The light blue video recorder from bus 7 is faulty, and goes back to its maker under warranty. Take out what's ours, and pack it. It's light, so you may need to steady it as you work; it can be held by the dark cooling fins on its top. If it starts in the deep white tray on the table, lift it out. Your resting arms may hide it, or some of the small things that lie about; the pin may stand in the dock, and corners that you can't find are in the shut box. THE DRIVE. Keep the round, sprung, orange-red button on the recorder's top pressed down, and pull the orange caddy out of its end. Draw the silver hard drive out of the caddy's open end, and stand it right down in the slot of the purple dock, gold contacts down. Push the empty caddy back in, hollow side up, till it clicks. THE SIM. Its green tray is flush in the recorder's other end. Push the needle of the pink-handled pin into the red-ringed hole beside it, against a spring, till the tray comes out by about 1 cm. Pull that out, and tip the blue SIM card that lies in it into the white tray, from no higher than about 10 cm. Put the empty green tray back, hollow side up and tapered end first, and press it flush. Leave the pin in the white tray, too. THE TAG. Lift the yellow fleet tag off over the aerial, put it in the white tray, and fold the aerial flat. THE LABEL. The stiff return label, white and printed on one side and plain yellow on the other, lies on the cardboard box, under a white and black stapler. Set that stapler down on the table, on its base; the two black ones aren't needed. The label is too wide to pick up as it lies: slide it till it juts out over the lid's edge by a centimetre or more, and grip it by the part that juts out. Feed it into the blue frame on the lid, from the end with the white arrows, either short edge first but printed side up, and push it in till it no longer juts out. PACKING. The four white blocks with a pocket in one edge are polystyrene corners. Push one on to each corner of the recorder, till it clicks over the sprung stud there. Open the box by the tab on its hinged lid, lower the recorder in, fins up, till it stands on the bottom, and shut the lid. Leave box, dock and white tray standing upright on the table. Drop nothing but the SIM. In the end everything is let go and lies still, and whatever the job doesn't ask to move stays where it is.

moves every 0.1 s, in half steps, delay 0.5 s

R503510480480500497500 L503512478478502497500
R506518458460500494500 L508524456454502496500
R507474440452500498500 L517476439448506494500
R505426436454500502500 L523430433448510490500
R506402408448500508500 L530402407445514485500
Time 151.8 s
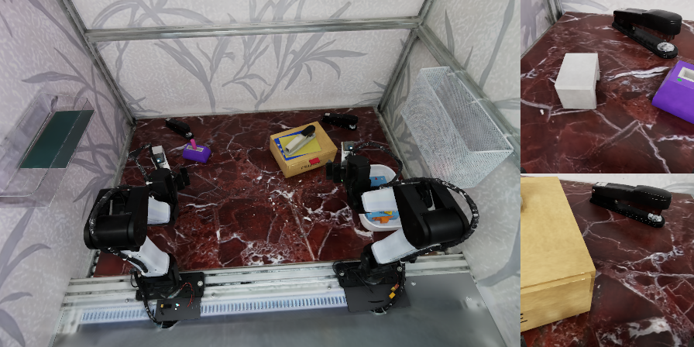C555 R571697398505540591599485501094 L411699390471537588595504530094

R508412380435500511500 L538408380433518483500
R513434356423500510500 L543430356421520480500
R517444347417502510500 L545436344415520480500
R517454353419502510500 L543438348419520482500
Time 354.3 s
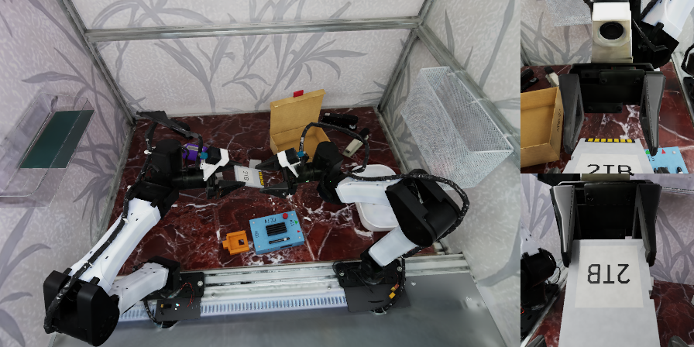C555 R494658352402497482482489598070 L484649351596520521519511402056

R495592488436582459507 L475514517490488510490
R503616488432584451500 L454514544487476513490
R528646501431592441506 L436522587479460521490
R548660504433596433500 L430524615475452527490
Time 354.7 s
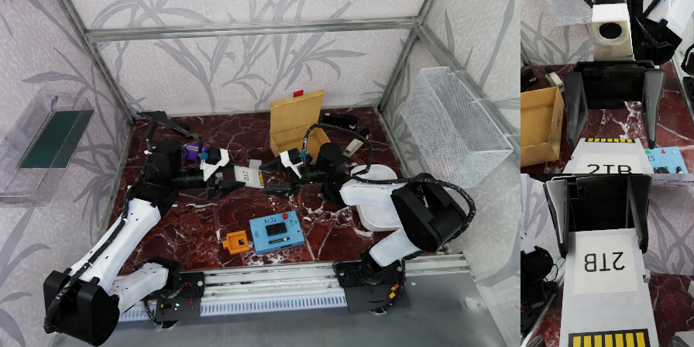C555 R499660355400500496496499600073 L484649351596520521519511402056

R570658497441600429506 L426532627468448533490
R589648490451602430505 L420540626466446534490
R599614487467604434507 L412542622464446534490
R599578487483604439500 L406544620462444536490
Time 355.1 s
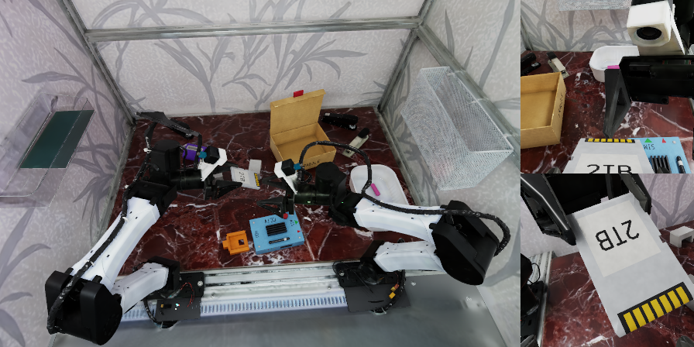C555 R496669345404521521525524594081 L478652356592528528528505404056

R585544488500598448500 L402546615462444536490
R577526488512592455500 L398546613460444536490
R549510490522572467500 L395550607460444536490
R520498493527556477500 L391550603458442536490
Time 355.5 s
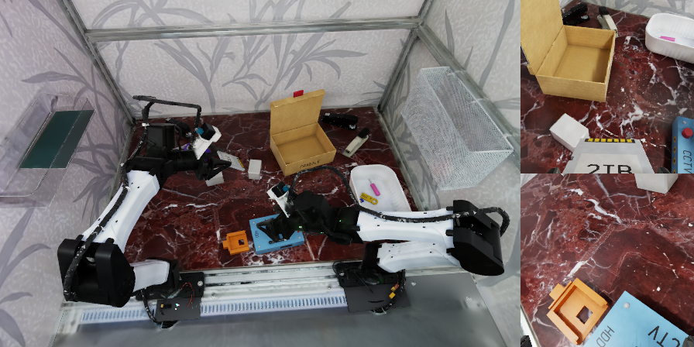C555 R503692335431561539566530569089 L467659377577547543552494415056

R519504523527542483500 L393552599460442536490
R526514547525534485500 L393552595462442534490
R532510550521524489500 L402550589468448533490
R526502541518516491500 L408548584473450531490
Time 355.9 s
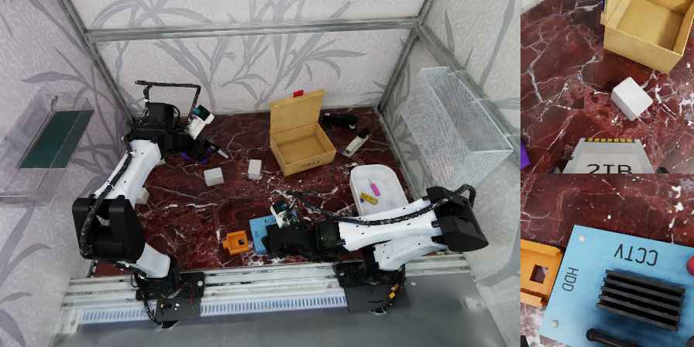C555 R508699326465576554590512541091 L454666396554568549573491432056

R521498529516510491500 L424542572481460525490
R521498525516508491500 L439538565489468520490
R521498525516508491500 L456542532491478514490
R521498525516508491500 L470544509492484508490
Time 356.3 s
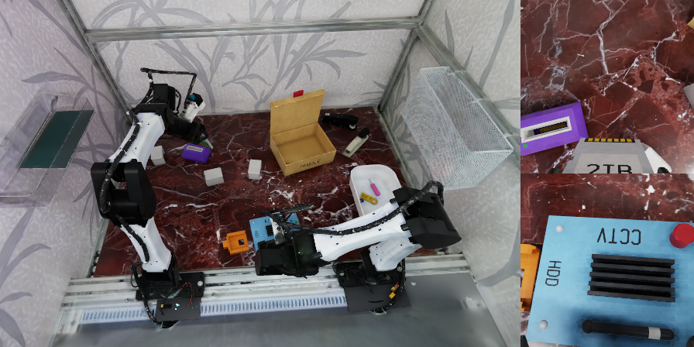C555 R508701326478575562596505528091 L440675414529584546589494454056

R519498523514506491500 L480532497494488506490
R515498517510504492500 L484526497496492504490
R510498510508502494500 L486522499498492502490
R506500504 L488522499498494502490
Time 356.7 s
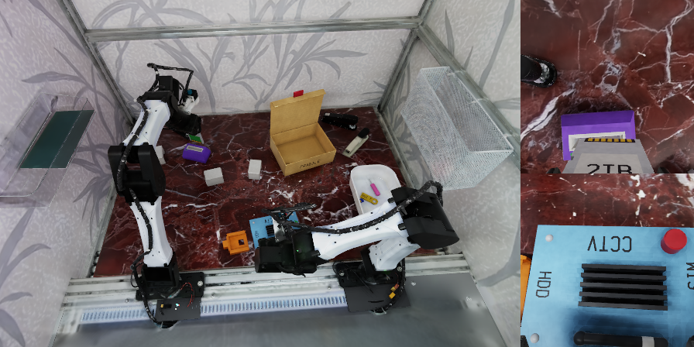C555 R509701327479574563596505527091 L432683426514589543595501468056

L488518499498494502490
L488510501500494502490
L488506503500494502490
L488506501500494502490
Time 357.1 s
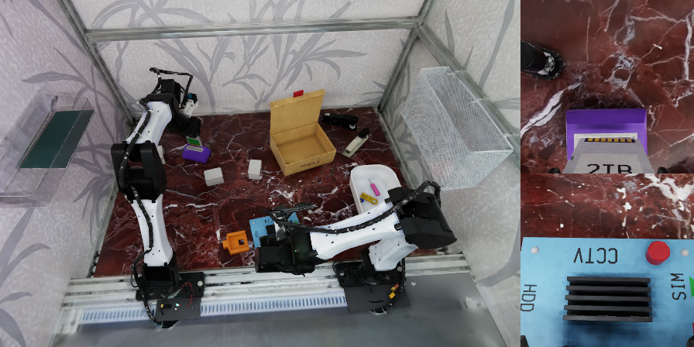C555 R510701330483571568597500524091 L431687425512591541595502470056

L488506501500494502490
L488506501500494502490
L490504500
L492502500
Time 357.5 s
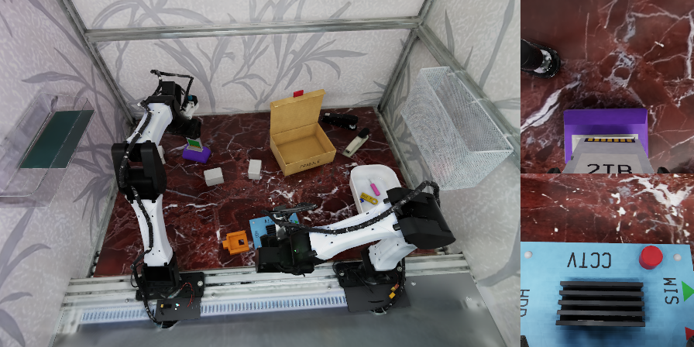C555 R511701330484570569597498524091 L431688425512591541595501470056

hold
hold
hold
hold
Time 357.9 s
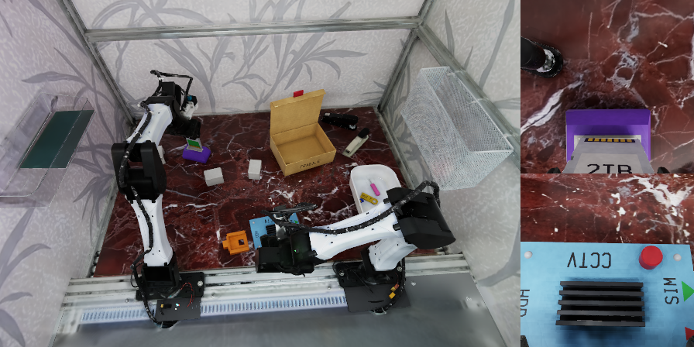C555 R511701330484570569597498524091 L430689425510591541596502472056

R487514513498500504500 L502500496498500502490
R475528527498502506500 L504502492496500502490
R475534531 L504502492
R477532527498500504500 L506502492
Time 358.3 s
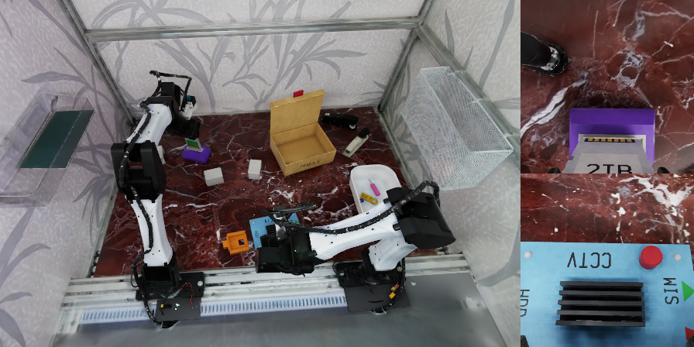C555 R511701330484570569597498524091 L429689425510591541596502473056

R483522517 L506502492
R485518513496496502500 L506502492
R488512505496496502500 L504500492
R486508499496496502500 L502500494
R488504495496496502500
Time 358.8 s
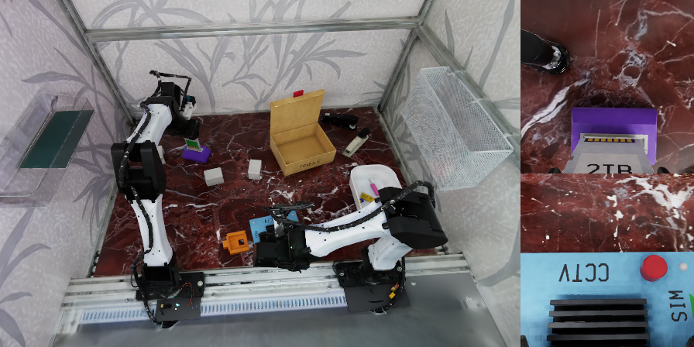C555 R510706335487570570598498521091 L429689425509591541596503473056

R490504496496496502500
R490504496496496502500
R490504496496496502500
R492504496
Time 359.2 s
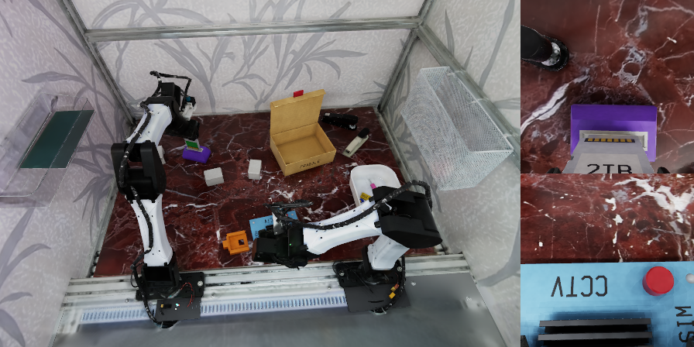C555 R510707337487570570598498520091 L429689424508592539596503473056

R494504498
hold
L502496502
R500498500500500500460 L502496502
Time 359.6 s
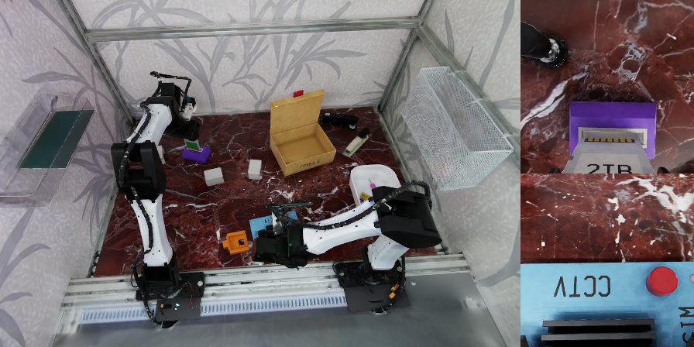C555 R509708337486570570598499521091 L429690424508592539596502473056

R500498502500500500460
R502498502500500500460
R500498500500500500460
R500498500500500500460
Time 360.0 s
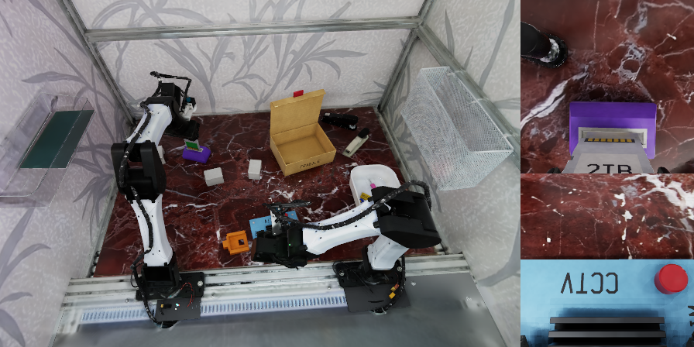C555 R508708336485571569597499522091 L429690424508592539596502473056

R502498500500500500460
R500498500
R500498500
R500498500
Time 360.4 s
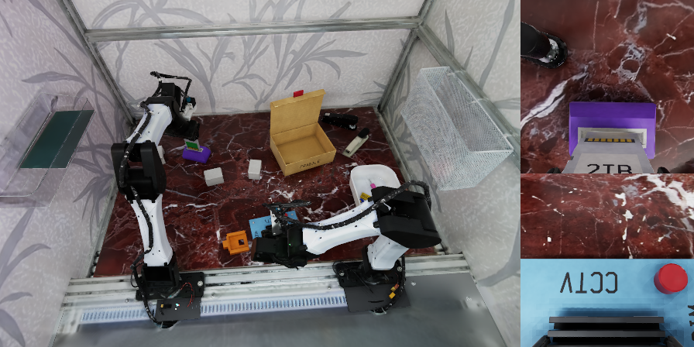C555 R508708336485571569597499522064 L429690424509592539596502473056

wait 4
L502496502
L504498502498500502490
L504498502
L502502502
L500514498
L496522496494500500490
L498522496
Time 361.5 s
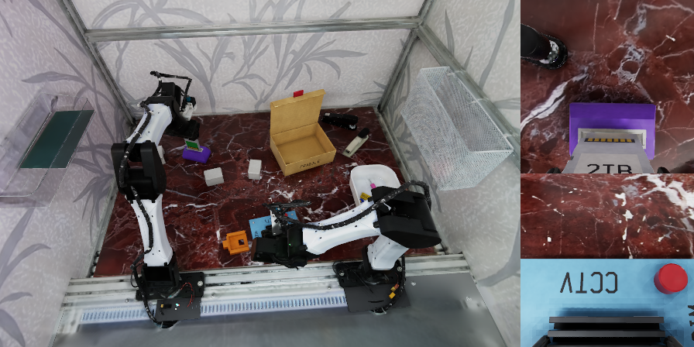C555 R508708336485571569597499522064 L429689424508592539596503473056

L498522498
L498524498
L498524498
L498520498
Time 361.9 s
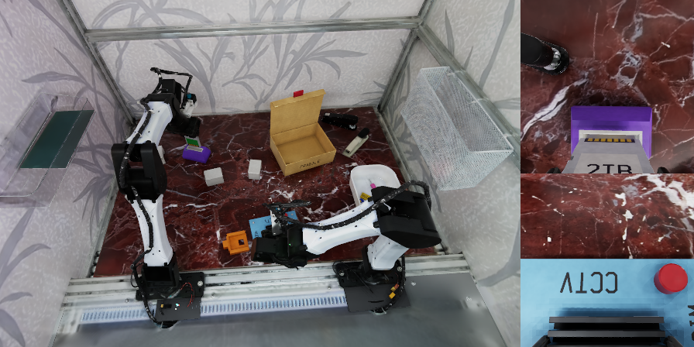C555 R508708336485571569597499522064 L430686424508591540596504473056

L498518498
L498524496
L500530496
L500524498
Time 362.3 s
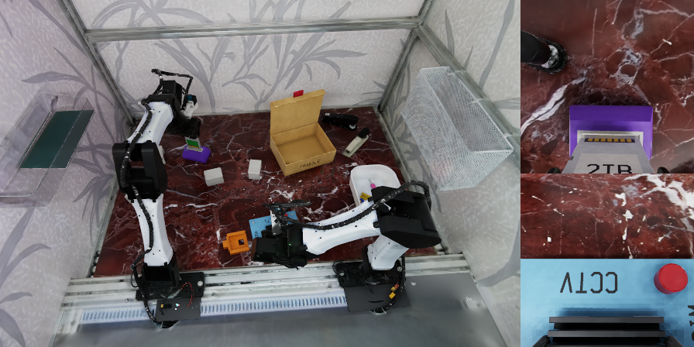C555 R508708336485571569597499522064 L430688425508592539596503473056

L500520502
L498522502
L500524500
L500526498
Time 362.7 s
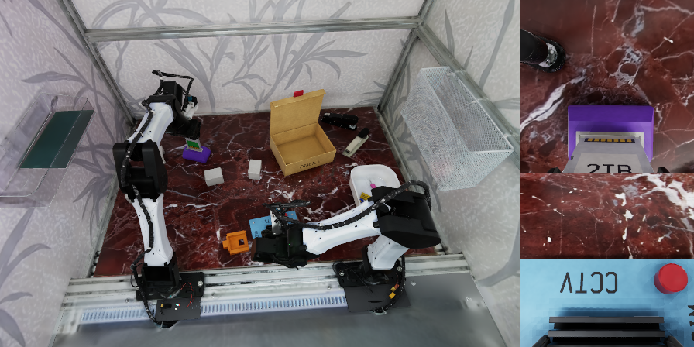C555 R508708336485571569597499522064 L430690424508592538596503473056

L500526500
L498524500
L498526500
L500528500
